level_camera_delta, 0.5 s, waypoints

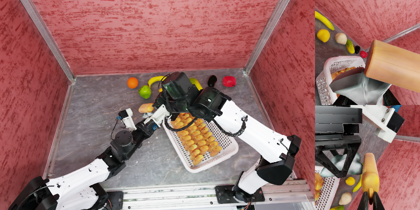R -16 574 382, -60 69 41, -58 -73 37, 5. L -36 665 381, 53 8 84, 44 -87 -20, 41. Camera 890, -1 83 56, 100 2 0

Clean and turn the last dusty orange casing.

R531472481493500489495 L500501501499499500489
